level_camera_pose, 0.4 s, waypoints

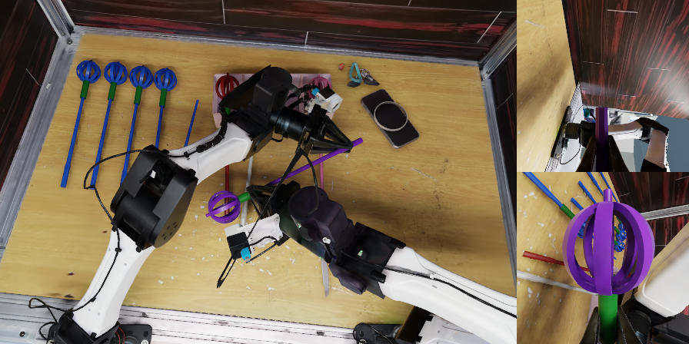R 5 661 247, -64 46 61, -16 -86 48, 15. L 184 683 358, 92 6 -39, 9 -100 5, 11. Camera 846, 2 92 40, 100 -2 0
R501665312436546561484414548015 L546671339592506461509400505011

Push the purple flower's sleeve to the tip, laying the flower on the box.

R501666311435547560484414549014 L546672340592506462508401506009
